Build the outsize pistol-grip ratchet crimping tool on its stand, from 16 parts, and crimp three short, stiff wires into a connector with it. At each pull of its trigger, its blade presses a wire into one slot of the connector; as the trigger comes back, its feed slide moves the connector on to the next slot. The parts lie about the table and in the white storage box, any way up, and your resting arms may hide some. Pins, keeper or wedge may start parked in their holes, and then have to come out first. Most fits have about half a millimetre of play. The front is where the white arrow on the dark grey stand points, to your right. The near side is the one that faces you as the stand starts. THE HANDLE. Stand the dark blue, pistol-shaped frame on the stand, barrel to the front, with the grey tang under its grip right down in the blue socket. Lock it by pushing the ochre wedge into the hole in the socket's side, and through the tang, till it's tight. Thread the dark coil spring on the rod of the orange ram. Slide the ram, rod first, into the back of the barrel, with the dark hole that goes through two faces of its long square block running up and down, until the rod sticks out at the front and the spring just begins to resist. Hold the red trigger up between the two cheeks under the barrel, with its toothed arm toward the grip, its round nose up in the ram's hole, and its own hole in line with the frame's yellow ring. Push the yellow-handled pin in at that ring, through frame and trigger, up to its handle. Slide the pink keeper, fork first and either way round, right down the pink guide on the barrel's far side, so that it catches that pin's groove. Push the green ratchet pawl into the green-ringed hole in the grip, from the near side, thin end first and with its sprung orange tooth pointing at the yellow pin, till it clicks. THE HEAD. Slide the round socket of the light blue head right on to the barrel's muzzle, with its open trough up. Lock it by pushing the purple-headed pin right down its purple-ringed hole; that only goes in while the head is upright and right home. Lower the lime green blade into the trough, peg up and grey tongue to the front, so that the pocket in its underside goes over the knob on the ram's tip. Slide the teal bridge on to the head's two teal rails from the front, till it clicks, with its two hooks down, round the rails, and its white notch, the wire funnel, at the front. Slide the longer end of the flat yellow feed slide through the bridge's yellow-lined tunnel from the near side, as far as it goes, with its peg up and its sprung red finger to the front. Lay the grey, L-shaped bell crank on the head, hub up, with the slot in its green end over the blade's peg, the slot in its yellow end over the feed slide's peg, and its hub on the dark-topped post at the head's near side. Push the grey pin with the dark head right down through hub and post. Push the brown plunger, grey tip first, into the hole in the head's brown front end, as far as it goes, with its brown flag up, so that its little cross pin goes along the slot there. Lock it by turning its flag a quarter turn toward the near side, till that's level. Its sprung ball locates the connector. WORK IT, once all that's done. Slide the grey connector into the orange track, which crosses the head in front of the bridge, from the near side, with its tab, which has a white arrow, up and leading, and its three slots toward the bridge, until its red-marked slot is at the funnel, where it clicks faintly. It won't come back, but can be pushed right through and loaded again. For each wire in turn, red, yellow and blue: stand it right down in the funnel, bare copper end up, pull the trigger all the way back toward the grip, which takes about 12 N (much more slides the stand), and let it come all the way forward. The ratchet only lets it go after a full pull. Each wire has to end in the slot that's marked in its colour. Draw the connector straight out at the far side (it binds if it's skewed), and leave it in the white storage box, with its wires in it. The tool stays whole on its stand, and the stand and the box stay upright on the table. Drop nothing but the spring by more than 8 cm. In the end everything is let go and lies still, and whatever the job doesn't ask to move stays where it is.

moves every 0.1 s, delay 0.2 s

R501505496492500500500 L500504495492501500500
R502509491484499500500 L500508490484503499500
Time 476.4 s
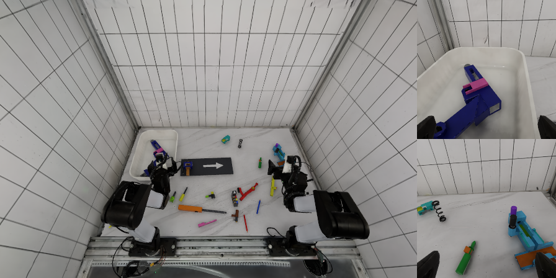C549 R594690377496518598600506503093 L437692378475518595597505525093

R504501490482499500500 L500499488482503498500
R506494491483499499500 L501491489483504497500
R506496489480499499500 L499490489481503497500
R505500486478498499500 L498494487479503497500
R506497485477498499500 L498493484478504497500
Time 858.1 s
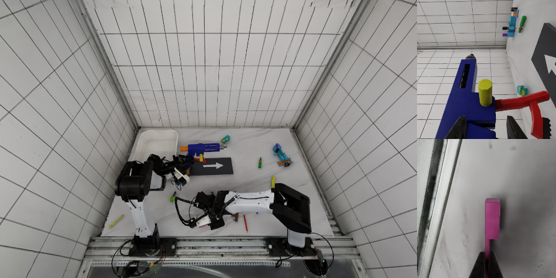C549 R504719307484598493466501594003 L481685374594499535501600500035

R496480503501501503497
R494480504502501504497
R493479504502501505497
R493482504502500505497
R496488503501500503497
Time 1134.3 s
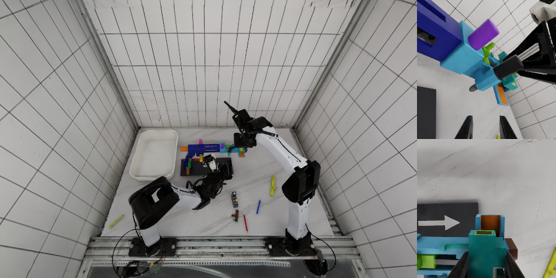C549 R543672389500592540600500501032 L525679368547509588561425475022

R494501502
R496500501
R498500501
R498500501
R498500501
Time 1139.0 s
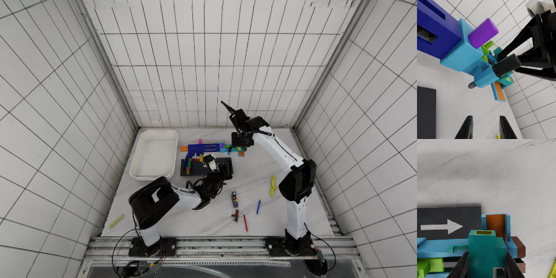C549 R541673391500591541600500501032 L525679368547509588561425475022

R501499497
R501499497
R501499497
R501499497
R501499497
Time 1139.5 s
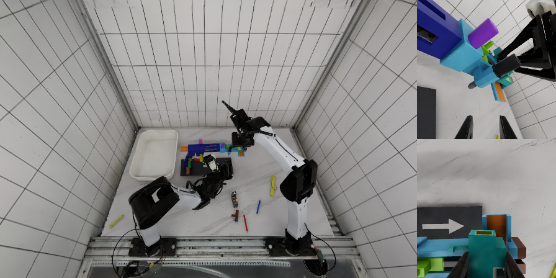C549 R541673391499591541600501502032 L525679368547509588561425475022

R499499496
R497498496
R496500496
R496501497
R493501497
R490500497
R488500497
R492500498
R501501502500503498490
R501502503500503497490
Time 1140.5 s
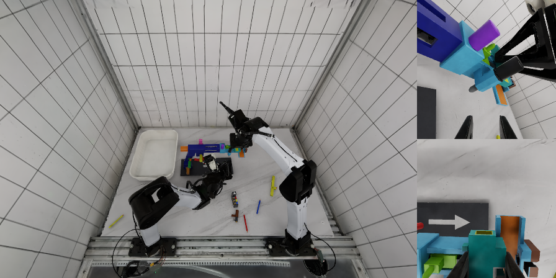C549 R538672389496592540600503505032 L525679368547509588561425475022

R501502503500503497490
R501502503500503497490
R501502503500503498490
R502502503500502498490
R503501503501502497490
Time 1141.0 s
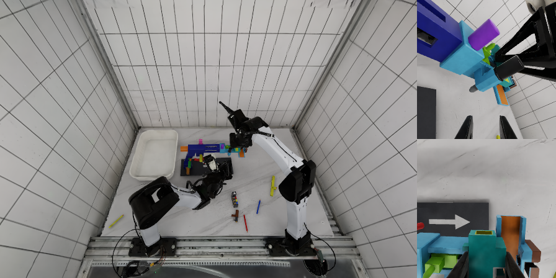C549 R537673389496592539600503504032 L525679368547509588561425475022

R503501503
R504501502
R504501502
R503501502
R502501501
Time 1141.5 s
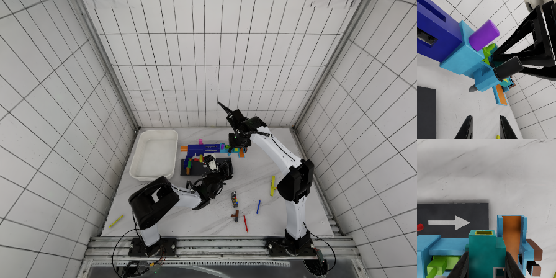C549 R537673389498592540600501503032 L525679368547509588561425475022

R500501501
R498501501
R495501501
R492500501
R492500501
R493501502
R494501502
R494501502
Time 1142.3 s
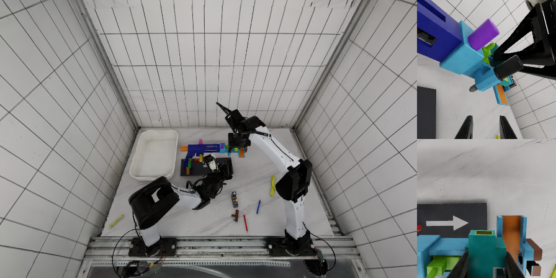C549 R537672389501592540600498502032 L525679368547509588561425475022

R494502502
R494501502
R494501502
R494501502
R494501502
R494501502
R495501502
R495501501
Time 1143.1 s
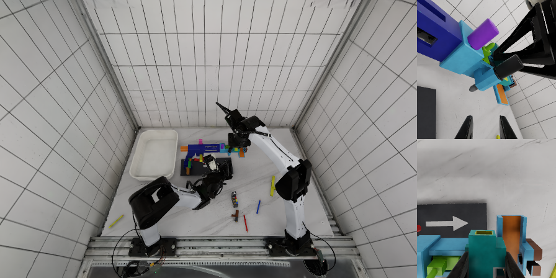C549 R537672389501592540600498502032 L525679368547509588561425475022

R495501501
R495501501
R495501501
R495501501
R495501501
R495502501
R495501501
R497501501
R499501501500500500490
R498501501500500500514
R498501500500500500510
R498501500500500500508
R503499498
R502499498
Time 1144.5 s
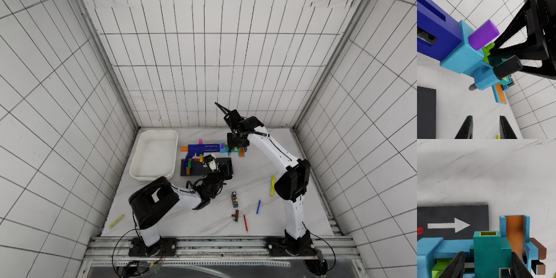C549 R536673390501591541600499500042 L525679368547509588561425475022

R502499497
R502499497
R502499497
R502499497
R502499497
R502499498
R502499497
R502499498
R502499498
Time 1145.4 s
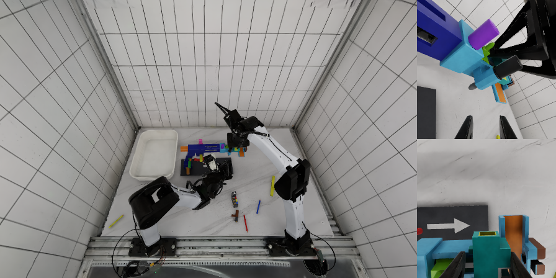C549 R536673390501591541600498501041 L525679368547509588561425475022

R501499498
hold
hold
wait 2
R503483496
R506466492499501500500
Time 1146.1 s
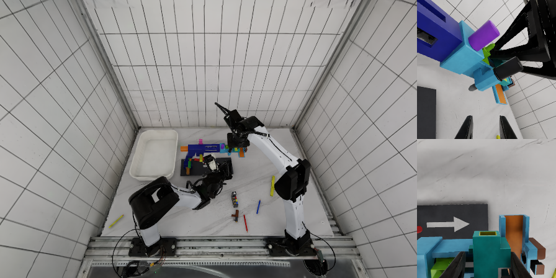C549 R536673390501592540600498502041 L525679368547509588561425475022

R523458491502506499500
R542460490503510498500
R557480488504514495500
R562487491507515496500
R562496490509516496500
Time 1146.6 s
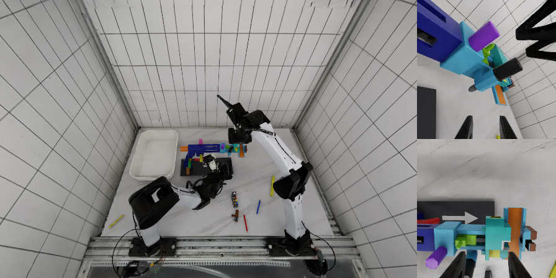C549 R540662384496592538600504501041 L525679368547509588561425475022

R556498493512515497500
R543498499512513497500
R541504500511513496500
R542509499511514496500
R544512495510514495500
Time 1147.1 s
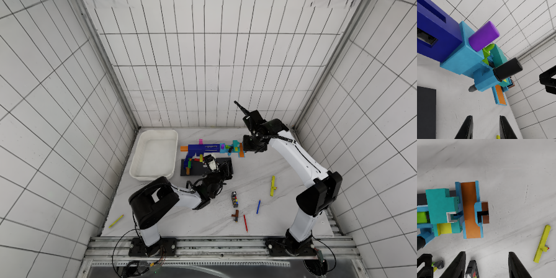C549 R553666377498591541600505494041 L525679368547509588561425475022

R545511493511514495500
R543511493512514495500
R544516491511514495500
R544519490510514495500
R542520491510514494500
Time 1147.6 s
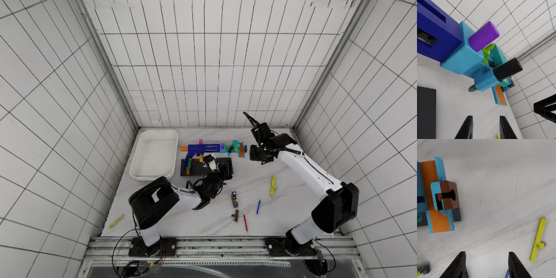C549 R562676369500591542599505488041 L525679368547509588561425475022

R541521490510513494500
R535512496510512494500
R535513495509512494500
R535516494510513494500
R538525487508513494500
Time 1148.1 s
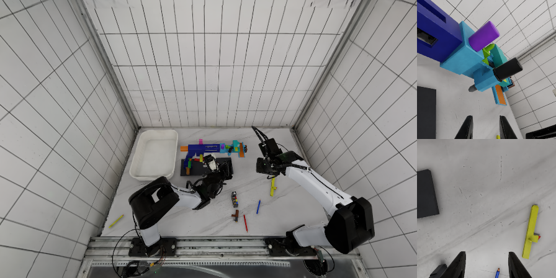C549 R569686362502590544599506484041 L525679368547509588561425475022

R535517492508513494500
R533515494509512494500
R533518494509512494500
R536526487508513494500
R533518492507512493500
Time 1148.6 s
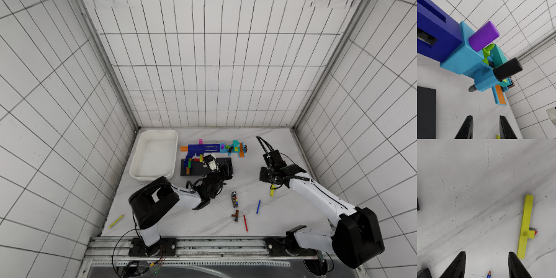C549 R575697355503589546598506480041 L525679368547509588561425475022

R530514494507512493500
R528511496507511493500
R529514493505511493500
R528513493504511493500
R527509495505511493500
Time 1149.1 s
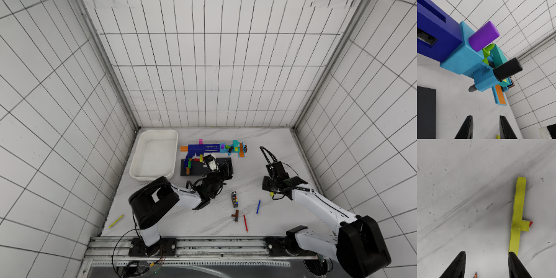C549 R579707349505589546597506478041 L525679368547509588561425475022

R525507496505510493500
R525505497505510492500
R525504498504510492500
R525504498504511492500
R525504497504511492500
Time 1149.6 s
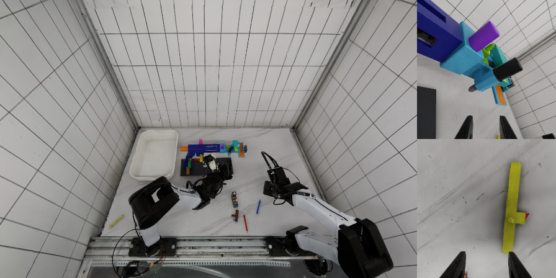C549 R581711346506589545597505477041 L525679368547509588561425475022

R525505497504510492500
R524503498504510493500
R523500500504510493500
R522498501504510493500
R522498501504509493500
